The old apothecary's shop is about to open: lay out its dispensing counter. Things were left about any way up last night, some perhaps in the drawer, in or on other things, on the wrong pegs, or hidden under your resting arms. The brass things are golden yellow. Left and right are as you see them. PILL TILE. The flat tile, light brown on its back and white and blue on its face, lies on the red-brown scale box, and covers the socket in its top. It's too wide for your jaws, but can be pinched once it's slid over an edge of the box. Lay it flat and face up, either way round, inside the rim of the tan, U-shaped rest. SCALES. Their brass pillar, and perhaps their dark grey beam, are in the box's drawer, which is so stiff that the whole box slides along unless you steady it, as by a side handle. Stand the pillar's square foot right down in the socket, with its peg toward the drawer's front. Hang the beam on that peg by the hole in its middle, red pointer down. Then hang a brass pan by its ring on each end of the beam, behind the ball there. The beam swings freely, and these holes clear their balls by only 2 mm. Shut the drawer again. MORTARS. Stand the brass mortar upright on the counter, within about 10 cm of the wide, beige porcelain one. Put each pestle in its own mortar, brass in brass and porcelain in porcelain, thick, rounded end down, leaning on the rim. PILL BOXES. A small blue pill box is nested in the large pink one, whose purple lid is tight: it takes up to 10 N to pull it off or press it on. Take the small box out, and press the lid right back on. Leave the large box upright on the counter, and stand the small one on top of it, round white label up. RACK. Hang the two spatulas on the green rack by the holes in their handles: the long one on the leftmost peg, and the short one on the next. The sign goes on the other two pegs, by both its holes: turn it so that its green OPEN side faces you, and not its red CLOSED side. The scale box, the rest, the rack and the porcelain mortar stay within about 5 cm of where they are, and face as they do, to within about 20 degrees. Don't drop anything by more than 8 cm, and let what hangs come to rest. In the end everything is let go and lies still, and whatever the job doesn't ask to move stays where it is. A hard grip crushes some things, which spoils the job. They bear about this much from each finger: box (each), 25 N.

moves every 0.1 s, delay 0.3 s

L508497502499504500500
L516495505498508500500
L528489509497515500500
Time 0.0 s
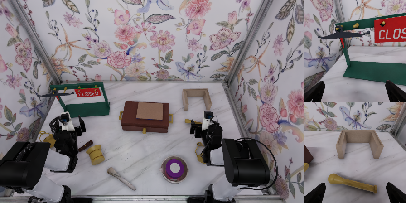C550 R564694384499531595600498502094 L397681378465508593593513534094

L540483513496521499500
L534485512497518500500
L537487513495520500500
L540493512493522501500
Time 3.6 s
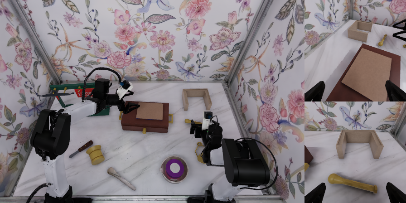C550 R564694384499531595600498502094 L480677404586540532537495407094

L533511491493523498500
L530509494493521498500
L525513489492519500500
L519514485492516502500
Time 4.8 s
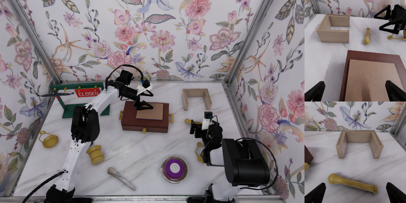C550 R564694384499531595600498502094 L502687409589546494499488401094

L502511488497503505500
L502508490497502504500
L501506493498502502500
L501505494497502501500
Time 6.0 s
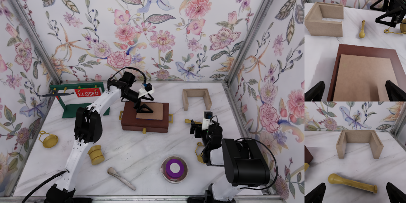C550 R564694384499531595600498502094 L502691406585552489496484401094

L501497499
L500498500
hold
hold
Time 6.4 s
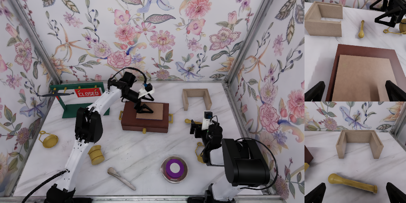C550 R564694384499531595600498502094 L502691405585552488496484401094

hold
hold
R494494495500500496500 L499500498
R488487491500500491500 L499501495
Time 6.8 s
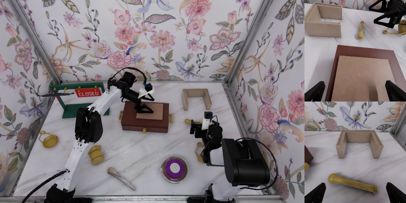C550 R564694384499531595600498502094 L502691405585551487495483401094

R480478484500499486491 L499503494
R478474480499500481491 L499495494
R486485481497501483495 L500489494503499500500
R488492480494503481493 L500492494
R488494479493504479493 L500495494
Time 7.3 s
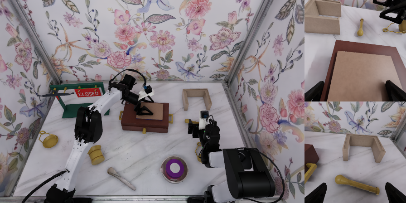C550 R558687381499528596599490504088 L502695404585550486495482402094

R488492481494503481500 L500496495
R487482483496504480493 L499497489
R486478484497505478493 L499499484
R488481487498504481500 L499499483
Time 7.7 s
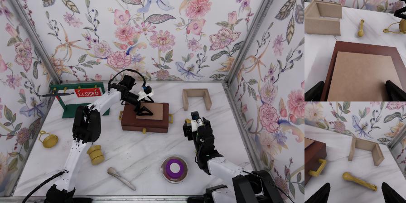C550 R550681375501529596596472508080 L502695404586549488496483401094

R487482486498504479493 L500499477500501503500
R486485485498506476493 L500500470499501503500
R476485485499504473490 L499501462499501504500
R474486487500504472493 L500501458498501504500
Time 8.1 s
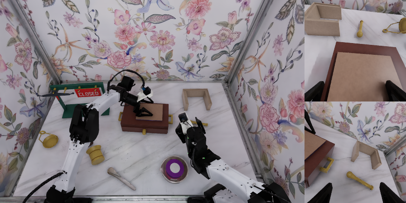C550 R542676370503529596590457510074 L501694403587548489496485401094

R477495491500506471490 L502501458498501504500
R476499493500506471493 L502502459498500504500
R474504496501506472490 L502501469497500504500
R472506498502506474493 L503501478497500504500
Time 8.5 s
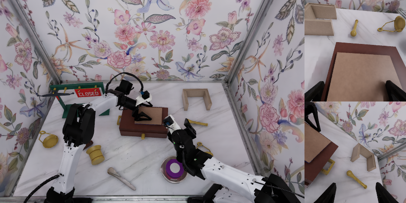C550 R531673365508529595575435513060 L500694395587548490495487401094

R483502500503506481500 L503502485497500503500
R482504502504505484493 L500494491497500503500
R479505504505504485493 L498486496497500503500
R476508505504503486500 L497483498497500503500
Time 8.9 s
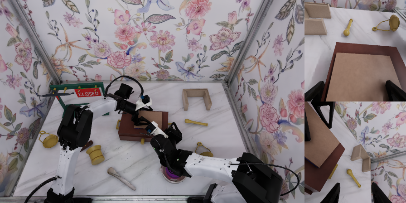C550 R520677363515528595554418516049 L500694389587549489495487401094

R473511504504502485493 L491477506
R472511505504502484493 L484477513500500501500
R473510505504502485500 L482480515
R473512505503502485493 L471489520501499500500
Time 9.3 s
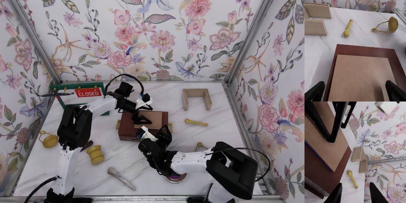C550 R513683364520524595538409515043 L500692389586550489495486401094

R475512505504502485493 L464497521500499500500
R474513504503502485500 L462500521501500500500
R481511502503502487500 L464498521502500499500
R485509501501501491500 L469497516502501499500
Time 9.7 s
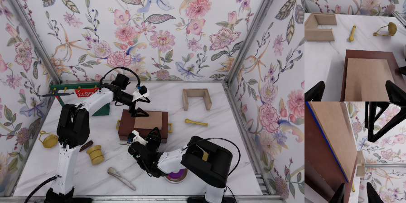C550 R504690365522520595522404515034 L497683394587549490495490401094

R489511500499499492500 L475497511502502499500
R490512500498498493500 L480497508
R490513500497497494500 L484499504
R490513500497497495500 L486501503499501500500
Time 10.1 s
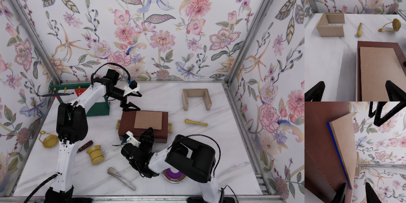C550 R497692367527512595510401510030 L484681404587548494496494400094

R490514500497497496500 L487502502
R490515499497497496500 L488501503
R491515499497496495500 L488501504499500499500
R490516499496496495500 L488501503
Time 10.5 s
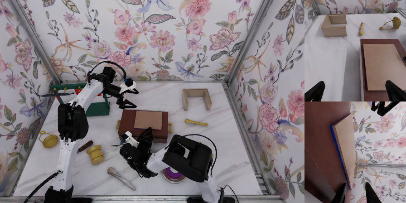C550 R496692367529510595507401509030 L480680407588548493494497400094

R490517500496496494500 L488501503
R490517500495496494500 L489501503
R492517499495495494500 L492502501
R493517499495495494500 L494503498497499500500
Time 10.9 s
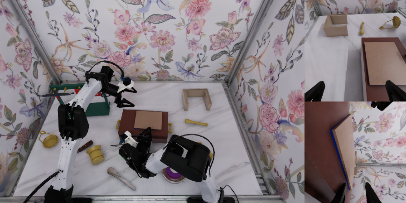C550 R496692367530509595507401507030 L478679408588547494494498400094

R494517499495495494500 L495504498497499500500
R494517499495496494500 L495504499
R495517499495496494500 L495502499
R495517499495496495500 L495502499
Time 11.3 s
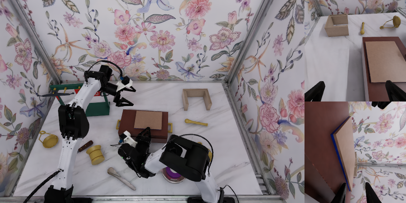C550 R495691367530509595507400507030 L477679409588547494493499400094

R495517499495495495500 L495502499
R496516499495495495500 L496502499
R496516499495495495500 L496502499
R496516499494495495500 L496502499
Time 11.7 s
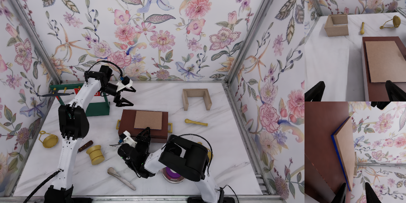C550 R495692367530508595506400507029 L477679409588547494493499400094

R496516499494495495500 L496502500
R496516499494495495500 L496502500
R496516499495495495500 L496502501
R496516499495495495500 L496503501
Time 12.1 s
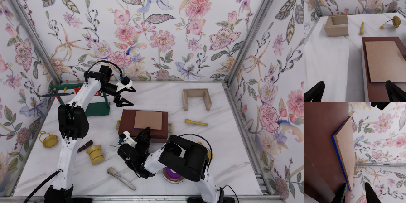C550 R494692367530508595507400506029 L477679409588547494493499400094

R496516499494495495500 L497503501
R496516499494495495500 L497502501
R496516499494495495500 L497502501
R496516499495495495500 L497502501
R498507499497497497500 L506505493498499501500
